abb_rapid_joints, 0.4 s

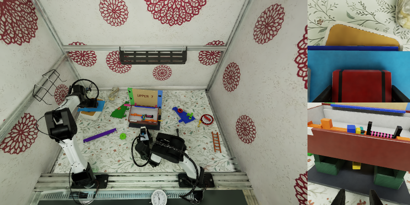R joints 66 124 39 66 62 11, 296 -3 63, 99 6 -12, 7 -100 6, 29. L joints 15 122 97 -36 8 12, 510 416 89, 50 -1 -87, 0 -100 1, 70. Camera -130 -64 879, 64 0 -77, -1 -100 0
T_ROB_R: MoveAbsJ [65.8,124.2,39.0,66.5,61.7,11.5], vmax, fine, tool0;
T_ROB_R: g_MoveTo 29.1;
T_ROB_L: MoveAbsJ [15.0,122.2,96.6,-36.4,8.1,12.1], vmax, fine, tool0;
T_ROB_L: g_MoveTo 69.5;

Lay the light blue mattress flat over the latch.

T_ROB_R: g_MoveTo 29.9;
T_ROB_L: MoveAbsJ [15.0,120.7,104.1,-45.0,8.1,12.1], vmax, fine, tool0;
T_ROB_L: g_MoveTo 28.6;
